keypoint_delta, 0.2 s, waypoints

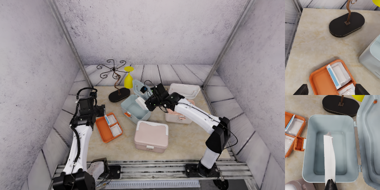R 30 648 482, -52 72 45, 63 -3 77, 1. L -280 655 446, -6 65 75, 100 0 8, 60. Camera 900, 1 76 65, 100 -1 0

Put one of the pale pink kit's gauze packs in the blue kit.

R499502500505503502499503495 L500500500504500501495500500
